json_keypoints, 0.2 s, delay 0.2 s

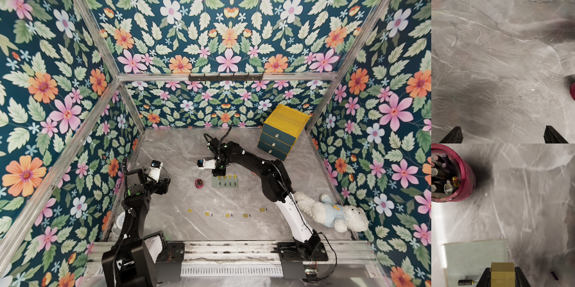R 367 69 47, 2 28 -96, 100 -5 1, 19. L 295 329 125, 73 -20 -66, -26 -97 1, 70. Camera -113 62 906, 63 0 -78, 0 -100 -1
{"right": {"points": [364.3, 35.7, 162.1, 347.0, 70.3, 46.8, 386.3, 68.4, 47.1]}, "left": {"points": [207.3, 352.9, 203.4, 283.1, 285.3, 125.2, 306.2, 372.1, 124.2]}}

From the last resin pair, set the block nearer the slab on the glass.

{"right": {"points": [362.2, 36.8, 147.7, 351.7, 76.2, 34.4, 371.7, 75.9, 34.2]}, "left": {"points": [207.3, 352.9, 203.3, 282.9, 285.0, 125.1, 306.2, 372.4, 124.0]}}
